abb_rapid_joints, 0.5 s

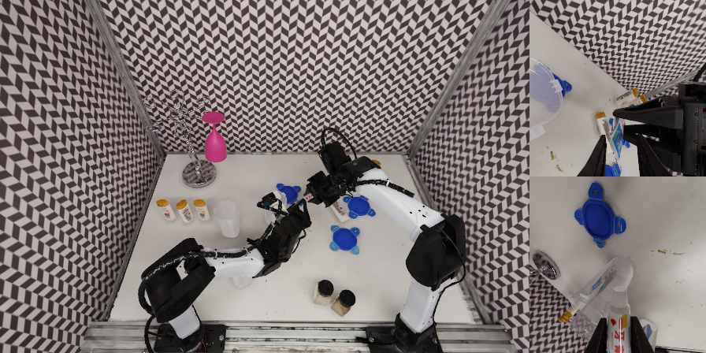R joints 28 108 99 -55 -15 80, 383 -53 172, 24 43 -87, -70 -55 -46, 18. L joints -55 95 47 36 -34 -61, 342 -18 189, 92 -35 -18, -7 -60 80, 29. Camera -112 75 887, 63 2 -78, 1 -100 -2
T_ROB_R: MoveAbsJ [27.8,108.1,99.0,-55.3,-15.3,80.2], vmax, fine, tool0;
T_ROB_R: g_MoveTo 18.1;
T_ROB_L: MoveAbsJ [-55.3,94.8,46.9,36.1,-33.8,-60.7], vmax, fine, tool0;
T_ROB_L: g_MoveTo 28.6;

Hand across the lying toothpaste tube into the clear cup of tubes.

T_ROB_R: MoveAbsJ [27.6,108.0,99.0,-55.2,-15.6,80.2], vmax, fine, tool0;
T_ROB_R: g_MoveTo 15.3;
T_ROB_L: MoveAbsJ [-55.1,94.8,46.9,35.8,-33.7,-60.9], vmax, fine, tool0;
T_ROB_L: g_MoveTo 2.5;
